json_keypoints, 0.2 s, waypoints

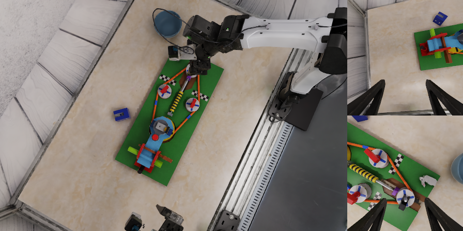R 399 -215 103, 33 22 -92, 51 -86 -2, 75. L 273 299 212, 54 -1 -84, -14 -99 -8, 80. Camera 318 72 845, 6 -12 -99, -89 -46 0
{"right": {"points": [358.5, -241.4, 213.2, 374.6, -174.3, 104.0, 422.8, -256.5, 102.2]}, "left": {"points": [208.0, 299.6, 312.5, 265.9, 249.4, 207.6, 280.0, 347.7, 215.7]}}

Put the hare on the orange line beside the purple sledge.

{"right": {"points": [361.5, -265.0, 212.6, 413.1, -208.6, 108.4, 429.2, -303.1, 109.3]}, "left": {"points": [207.9, 299.5, 313.0, 266.5, 249.5, 208.4, 280.3, 347.9, 216.6]}}
